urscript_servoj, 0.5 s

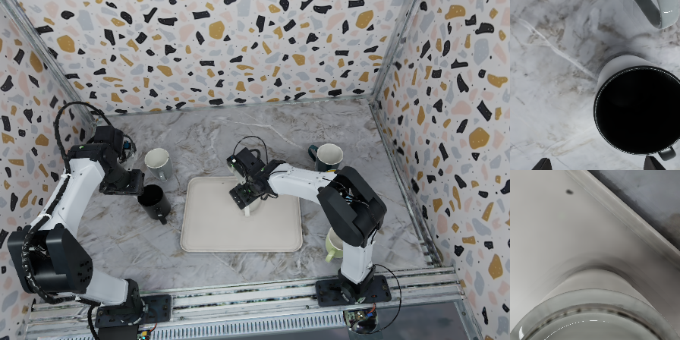R joints 42 104 67 -28 2 5, 318 -32 61, 35 25 -91, 59 -81 1, 82. L joints -2 88 74 -65 -2 5, 305 303 153, 21 3 -98, -10 -99 -5, 54. Camera -171 -40 943, 54 -2 -84, -8 -100 -2
servoj([0.7249, 1.8176, 1.1690, -0.4823, 0.0366, 0.0958]) # right
rq_move(33) # right
servoj([-0.0337, 1.5282, 1.2919, -1.1372, -0.0425, 0.0842]) # left
rq_move(109) # left

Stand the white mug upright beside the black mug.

servoj([0.6715, 1.7377, 1.2642, -0.6432, -0.0854, 0.1240]) # right
rq_move(143) # right
servoj([-0.0208, 1.4830, 1.2598, -1.0980, 0.3749, -0.0536]) # left
rq_move(108) # left
